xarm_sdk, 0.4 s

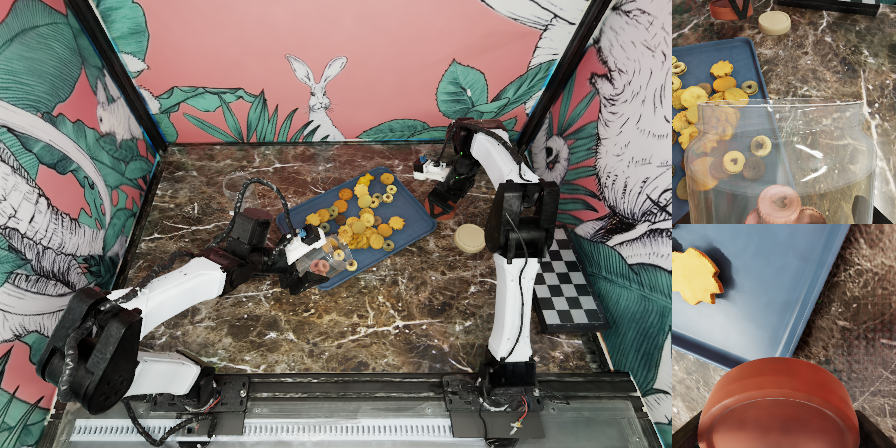R 443 -261 75, -6 17 -98, 76 -63 -16, 83. L 250 58 129, 22 -81 -54, -96 -27 1, 82. Camera -139 8 871, 55 1 -83, 0 -100 -2
right.set_servo_cartesian([443.4, -260.7, 75.0, -170.9, -5.3, 49.3])
right.set_gripper_position(753)
left.set_servo_cartesian([250.0, 57.9, 128.6, 179.1, -57.5, -73.8])
left.set_gripper_position(749)

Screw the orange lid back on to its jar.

right.set_servo_cartesian([419.8, -211.9, 130.9, -171.0, -17.0, 58.8])
right.set_gripper_position(384)
left.set_servo_cartesian([250.1, 57.9, 128.6, 179.2, -57.5, -73.9])
left.set_gripper_position(376)
